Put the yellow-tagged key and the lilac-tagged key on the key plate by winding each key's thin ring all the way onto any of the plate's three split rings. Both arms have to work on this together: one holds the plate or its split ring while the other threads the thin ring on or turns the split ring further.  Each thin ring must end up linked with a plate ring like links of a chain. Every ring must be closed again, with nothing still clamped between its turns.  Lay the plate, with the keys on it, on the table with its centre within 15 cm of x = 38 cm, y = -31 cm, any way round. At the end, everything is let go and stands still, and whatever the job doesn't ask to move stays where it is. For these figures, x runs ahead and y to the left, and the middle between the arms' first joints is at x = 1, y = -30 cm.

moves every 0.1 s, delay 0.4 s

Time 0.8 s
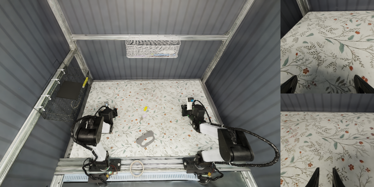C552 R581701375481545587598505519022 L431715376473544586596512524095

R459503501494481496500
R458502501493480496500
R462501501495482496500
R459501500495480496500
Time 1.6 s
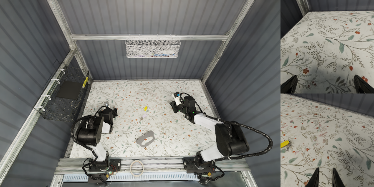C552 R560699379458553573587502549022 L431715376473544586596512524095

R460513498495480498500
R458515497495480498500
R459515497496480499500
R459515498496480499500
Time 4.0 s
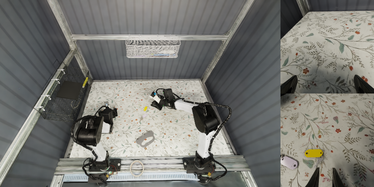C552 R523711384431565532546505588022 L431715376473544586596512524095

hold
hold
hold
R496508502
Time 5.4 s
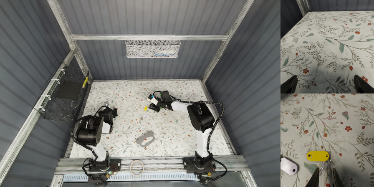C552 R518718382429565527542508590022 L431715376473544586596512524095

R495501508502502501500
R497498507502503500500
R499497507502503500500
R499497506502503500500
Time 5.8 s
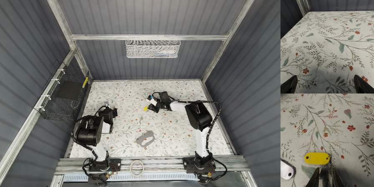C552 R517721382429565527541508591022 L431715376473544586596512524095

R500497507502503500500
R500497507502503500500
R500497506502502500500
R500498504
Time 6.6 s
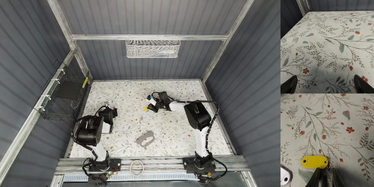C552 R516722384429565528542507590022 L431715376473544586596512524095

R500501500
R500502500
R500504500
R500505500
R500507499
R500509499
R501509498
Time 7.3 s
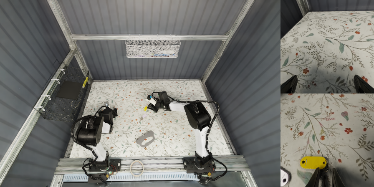C552 R516721384430565529543506590022 L431715376473544586596512524095

R501510498
R501511497
R501512497
R502514495
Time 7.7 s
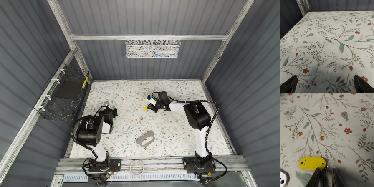C552 R515722385429564530543506590022 L431715376473544586596512524095

R500500500500500500500
R500500500
hold
hold
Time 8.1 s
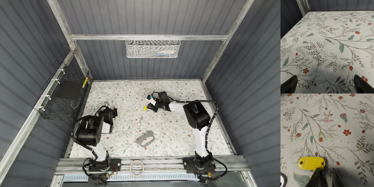C552 R515722386429563531543504590022 L431715376473544586596512524095

R501502499
R501502498
R501502498
R501502498
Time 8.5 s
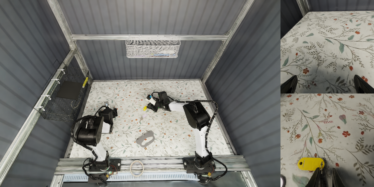C552 R515722386429562532543504590022 L431715376473544586596512524095

R501502498
R501502499
hold
hold
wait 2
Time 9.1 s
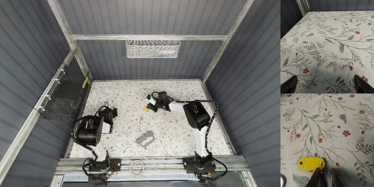C552 R515722386429563531543504590022 L431715376473544586596512524095

R500496500
R500491500
R500492497499500500494
R500493494498500499494
R500493493
R500495493
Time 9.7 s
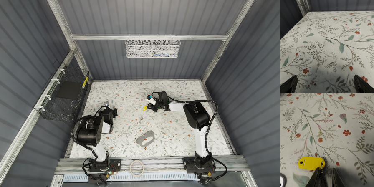C552 R515722386429564530543505590022 L431715376473544586596512524095

R501496494
R501497494
R502497495
R502497495
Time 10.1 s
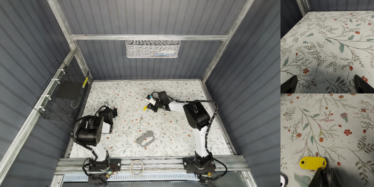C552 R515722385429564530543506590016 L431715376473544586596512524095

R502497495
R502497495
R502497495
R502497495
R502497496
R501497498
R500497500
R499497501
R499497501
R499497501
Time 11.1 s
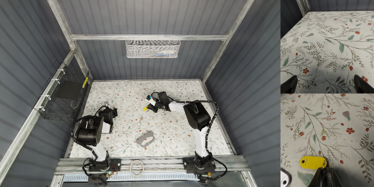C552 R515722384430565529543507590016 L431715376473544586596512524095

R499497501
R499497501
R499498501
R499498501
R499498501
R499498501
R499498501
R499499501
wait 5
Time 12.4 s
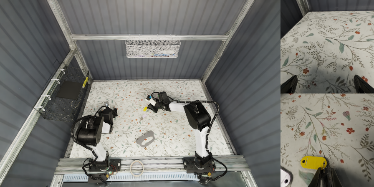C552 R515721384430565529543506590016 L431715376473544586596512524095

R501501497499500500493
R501503495499500500493
R501502494
R500500497
hold
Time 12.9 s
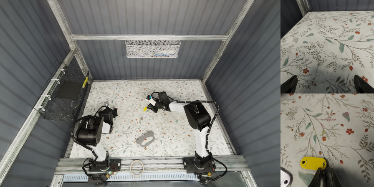C552 R515721384430565529543506590013 L431715376473544586596512524095

hold
hold
hold
hold
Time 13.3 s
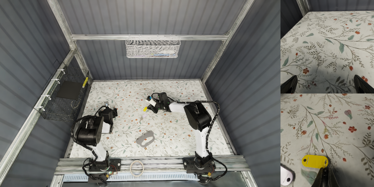C552 R515722382430565529543507590009 L431715376473544586596512524095

R501500500500500500491
R501500500500500500491
hold
hold
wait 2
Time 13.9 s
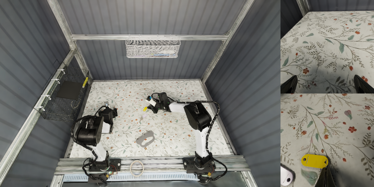C552 R515722382430565529543507590002 L431715376473544586596512524095

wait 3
R500485500495502500499 L504497496497504502460
R500470500490504500499 L509494491493509504460
R500459500486506500499 L512491488491512505460
R500450502485507500499 L514492485489514506468
R502453497482507499499 L516499482485515507478
R504463493480507498499 L516505481484515507493
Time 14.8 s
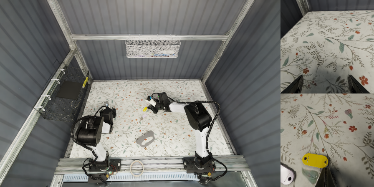C552 R515721382430566528544509589002 L431714376474544586597513523066

R513470484477508498499 L517504480483517507500
R522473478475508497499 L518500480484519507500
R523477477478507498499 L517498484486517506500
R529477478480508499499 L517495486488517505500
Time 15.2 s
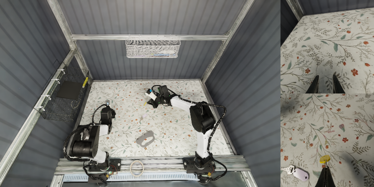C552 R514703384431567526550519585002 L434709372482549585598520509024

R533480475481508499499 L517496485488517505500
R535482472480507499499 L517495484488518505500
R536483470480507500499 L518493484488518505500
R536486468479508501499 L519492484489519504500
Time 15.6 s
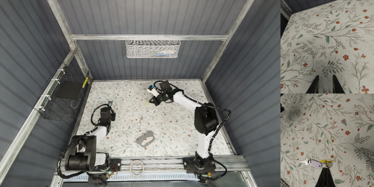C552 R520695379434573518556532576002 L438707367491558581596526492024

R535488467479507501499 L519492483489519504500
R535488466478507502499 L519493481489519503500
R535487466478507502499 L519493480489520503500
R533488466479507502499 L519493480490520502500
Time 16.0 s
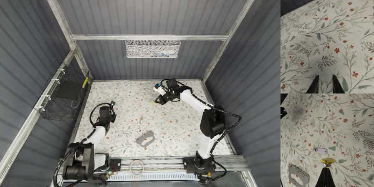C552 R529688374435574514562541567002 L442705364499564576593529477024

R533487465479508503499 L520496479490520502500
R533486464478508504499 L522498479491521501500
R531486466479507504499 L521498480491520501500
R520491474467521504499 L524498477491523500500
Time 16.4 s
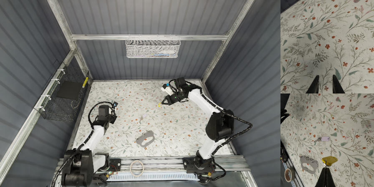C552 R542682366434575509567553552002 L446702359510572569585530457024

R508495481457534504499 L527497475491526500500
R500497487448546504499 L529498471491528499500
R498497491443553503499 L531498469491529499500
R498498493441557502499 L531498468491530498500
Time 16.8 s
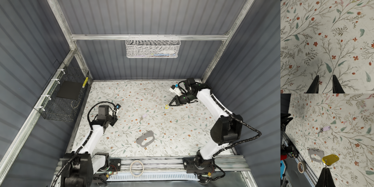C552 R552677358433574504571562534002 L451703354519578560576527440024

R499498494439559502499 L532497468491530497500
R499499494439560502499 L531498467491530495500
R500499495439560501499 L532499465490530495500
R500499495439560501499 L532500464490530494500
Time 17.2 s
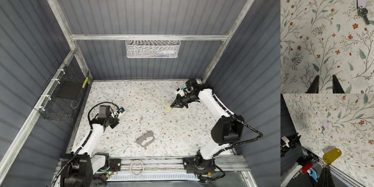C552 R552677356432573501571567477002 L457704347530582548560523423024

R500500496439560501499 L532499463490530493500
R500500496455544501499 L532498463491529491500
R500500496470527501499 L531497462491529490500
R500500496483514501499 L531496464491527489500
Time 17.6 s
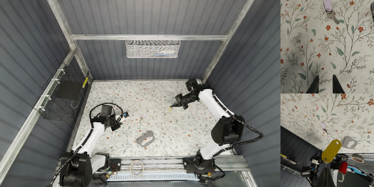C552 R552676356431573501531531410002 L466704338544585529534515407024

R500501497489507501499 L528494467492524489500
R500501497493504500499 L524494471493520490500
R501501497494502500499 L517492478494514492500
R501501497496501500499 L515493481494511492500
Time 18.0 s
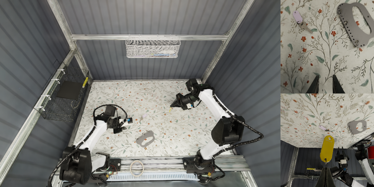C552 R551676356431572502498501400002 L473705331553584513511508401024

R500501498 L514493482494510493500
L513493482494509493500
L512493482494509493500
L511493483494508493500
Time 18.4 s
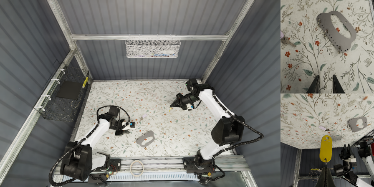C552 R551676356431572502493496400002 L479706325558581500493505400024

L511494483493508494500
R500502501 L511494483493508494500
R500502501 L510494485493506494500
R500502501 L508493488494504495500
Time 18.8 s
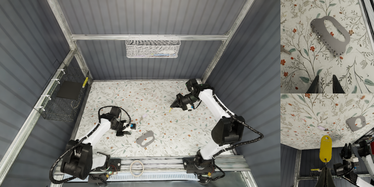C552 R551676355431572501493494400002 L481706322561579494485504401024

R500502501 L506492490495503496500
L505493490495502496500
L504493491495502496500
L504493491495502496500
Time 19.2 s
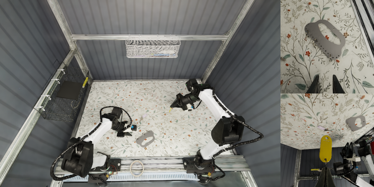C552 R551676355431572500493494400002 L484706320562578489479503402024

L503493492495501497500
L502495495497501498500
L501498496
L500500498
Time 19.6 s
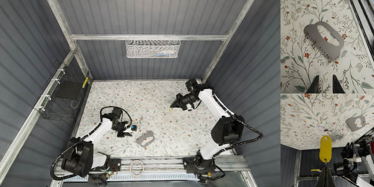C552 R551676355431572500493493400002 L484705319563576487478502402024

hold
hold
hold
hold
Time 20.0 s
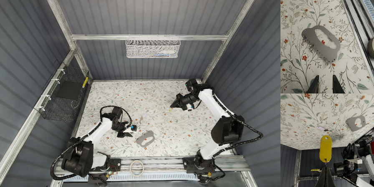C552 R551676355431572500493493400002 L485704317565575484477499403024

L503512500
L506523499
L505523499
L505525500500500501500
L505522503
L505523502
